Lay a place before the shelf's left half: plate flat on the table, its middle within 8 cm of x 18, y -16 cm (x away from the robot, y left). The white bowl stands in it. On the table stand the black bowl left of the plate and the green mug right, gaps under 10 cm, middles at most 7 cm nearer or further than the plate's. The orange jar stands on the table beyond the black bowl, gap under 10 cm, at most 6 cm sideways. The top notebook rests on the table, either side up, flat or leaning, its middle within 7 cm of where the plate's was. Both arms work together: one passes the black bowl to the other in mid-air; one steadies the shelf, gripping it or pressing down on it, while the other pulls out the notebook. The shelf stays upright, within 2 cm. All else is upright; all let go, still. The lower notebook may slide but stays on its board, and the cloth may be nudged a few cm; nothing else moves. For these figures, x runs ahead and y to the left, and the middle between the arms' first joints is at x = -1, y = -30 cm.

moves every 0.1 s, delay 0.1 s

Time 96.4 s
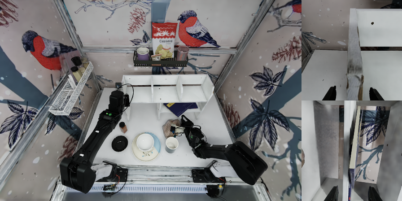C551 R557689367483508598497400508035 L456648385497536593600500503031

R498490515511500504500 L498499501500500501482
R499494518506500502500 L498499501500500501483
R498490522505500502500 L499500500500500501485
R496486525505499503500 L499501500500500500489
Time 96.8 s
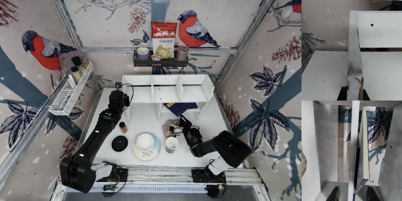C551 R557691371484507598496400506034 L456647385497536593600500503013

R496488525505499503500 L499501500500500500490
R498490525504500502500 L499501500500500500494
R499491518504500502491 L499501500500500500495
R499490511504500502491 L499501500500500500495
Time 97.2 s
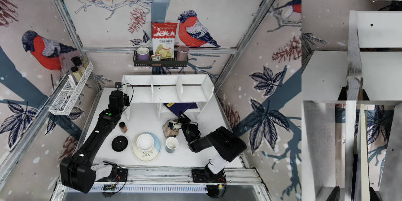C551 R556691377484505599497400505030 L456647385497536593600500503013

R500491506503500502482
R500491505503500502484
R501492505503500501487
R501496504501500500491
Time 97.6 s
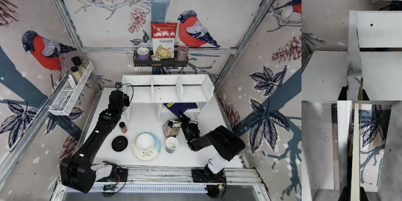C551 R555689378483502599499400502008 L456647385498536593600500503013

R501499504500500500492
R501499503500501500495
R501499502500501500495
hold
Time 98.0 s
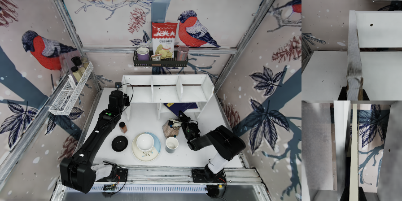C551 R556689379483503599499400502008 L456647385498536593600500502013

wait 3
R501491499502500500493
R501482497502500499493
R503483490497501497493
R505485482492501496493
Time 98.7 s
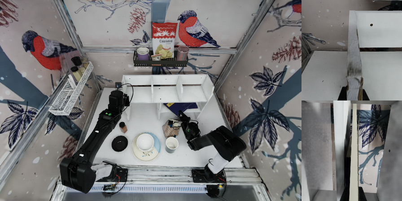C551 R556688378483505598497400504008 L456647385498536593600500502013

R507484473488502496493
R507489467485502496493
R506492463483501496493
R507494463482502496493
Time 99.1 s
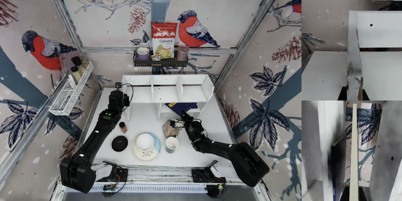C551 R558679370484514598494401513008 L456647385498536593600500502013

R508492464482502496493
R508487464483503497493
R511484462482504497493
R512483459482504497493
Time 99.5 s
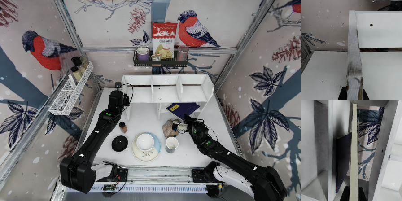C551 R559672359485528595490404527008 L456647385498536593600500502013

R514482456481505497493
R516483454481505497493
R518482453480506496493
R520482452480507496493
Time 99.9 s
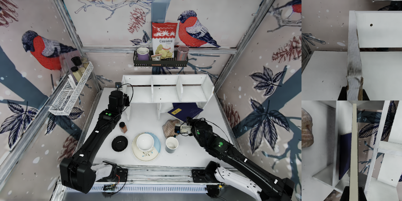C551 R560663347486544589488410543008 L456647385498536593600500502013

R521481453480507496493
R522482455480508496493
R524490467484508499493
R526495477488508501493
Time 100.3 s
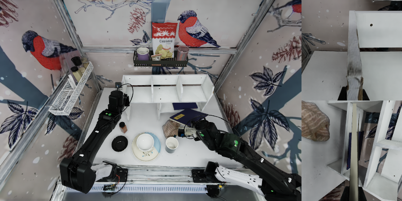C551 R562653334488560579488420559008 L456647385498536593600500502013

R540507492492512504493
R548511502494515508493
R558512511501518510493 L499501500500500501538
R555514514506515508493 L499501500500500501538
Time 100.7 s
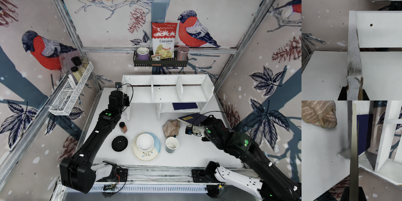C551 R578656335501565576505424565008 L456647385498535593600500502027

R552514518511512503493 L500500500499500501523
R551509521515510499493 L502498500
R558507522519512493493 L502498500
R566504522522515489493 L502498500
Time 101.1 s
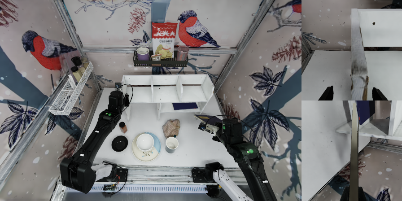C551 R602664337522561576522421557008 L455648385497536593600500503050

R564502522528519491493 L501497487498500501500
R560500523534523494493 L500496474497499501500
R537499535536511497493 L498489458497498501500
R519495545537501500493 L498484447
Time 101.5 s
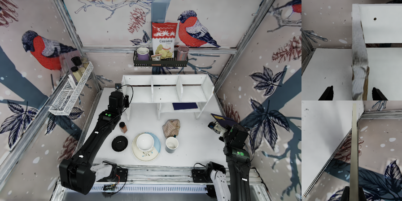C551 R623677340546547576530412536008 L455647380496537593600502504050

R503492556531482496493 L500484454500499499500
R493492561526468491493 L502488466500500498500
R493493559521459484493 L502500482
R490493556519453477493 L501505492497500499500
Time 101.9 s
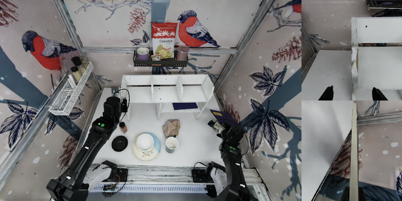C551 R627689356531540586528409531008 L456640369497534594600501503050

R494494550520456475493 L499504495
R497494547521459474493 L500502496
R502495545522473478493 L500501496
R506494545522485482493 L500501496
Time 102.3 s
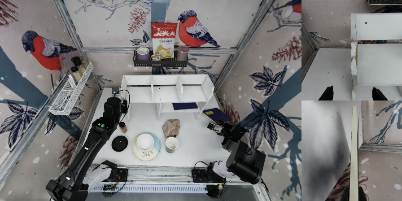C551 R630703369503534594509406534008 L456641368497535593600502503050

R501499539520492487493 L500501497
R497504535517495491493 L500500498
R493510525510496495504
R492519513501497499500
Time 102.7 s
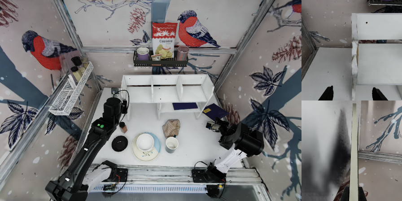C551 R631711379500524597500403524008 L455640368497535593600500503050

R491527501488498502514
R490538494476499504500
R490530495478499503500
R493510498487499501490
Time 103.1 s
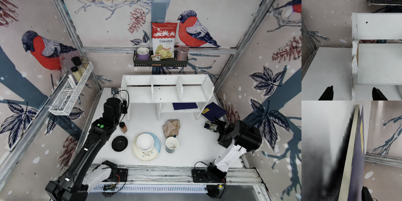C551 R631718380499536593501407536021 L455641368497536593600500503050

R493507497490499501493
R493507497490499501495
R491515494487499503500
R490518493486499504500
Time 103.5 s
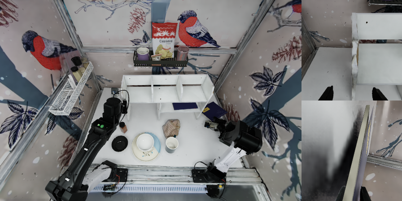C551 R631716381499539592497408539016 L455641368497536593600500503050

R489514483488499504504
R487510473490499505500
R487505463490501506507
R490494461494502505505
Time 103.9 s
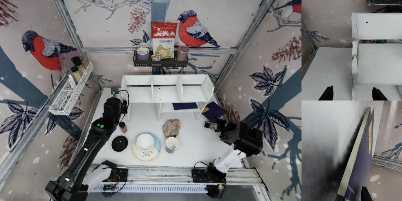C551 R630717375499547588500412547022 L455641368497536593600500503050

R491481465496505504500
R487478466495508505500
R484478476497506503500
R486480483500504502500
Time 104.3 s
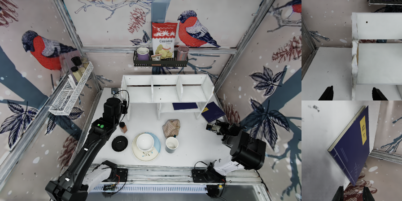C551 R630707368505546589501411546023 L455641368497536593600500503050

R488495490498502503500
R488506491497501504500
R490510493496500505500
R490508494497500504500
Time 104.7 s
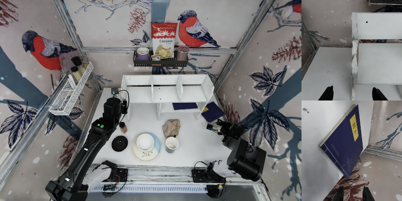C551 R629704367507545589501411545023 L455641368497536593600500503050

R491506495498500504500
R491505496499500503500
R492503496
R495501498
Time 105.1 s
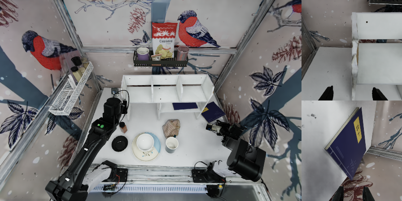C551 R627706366506547588503412547023 L455641368497536593600500503050

hold
hold
hold
hold
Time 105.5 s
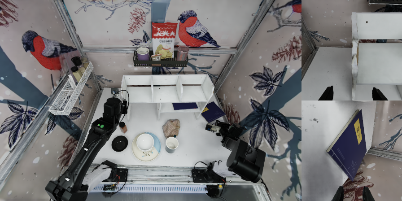C551 R627706365506547588504412547023 L455641368497536593600500503050

hold
hold
hold
hold
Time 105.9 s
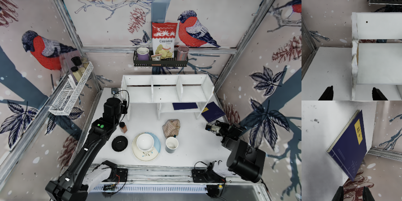C551 R626706365506547588504412547023 L455641368497536593600500503050

hold
hold
hold
hold
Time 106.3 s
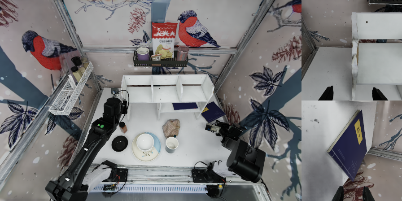C551 R626706365506547588504412547023 L455641368497536593600500503050

hold
hold
hold
hold
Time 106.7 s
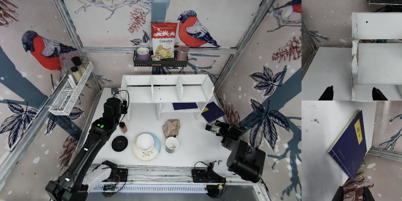C551 R626706365506547588504412547023 L455641368497536593600500503050

done
